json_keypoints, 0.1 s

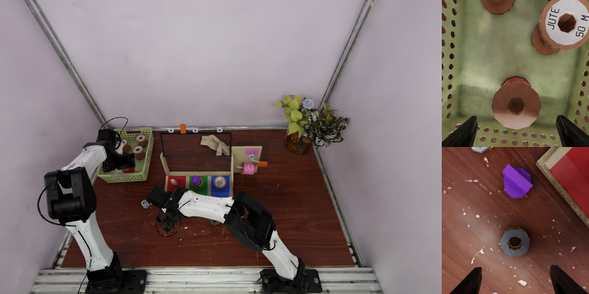R 219 128 53, 20 22 -95, 73 -68 -1, 74. L 455 389 76, 33 7 -94, 19 -98 0, 85. Camera -112 -68 900, 63 0 -77, -1 -100 -1
{"right": {"points": [194.9, 100.6, 167.4, 185.0, 159.6, 53.3, 253.3, 95.5, 52.7]}, "left": {"points": [414.3, 381.0, 188.9, 464.7, 337.7, 76.1, 444.4, 440.3, 76.2]}}

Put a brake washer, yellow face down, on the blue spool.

{"right": {"points": [201.1, 106.6, 159.5, 190.4, 166.2, 45.8, 259.6, 102.8, 44.8]}, "left": {"points": [414.3, 380.8, 188.9, 464.8, 337.2, 76.0, 444.3, 440.8, 76.2]}}
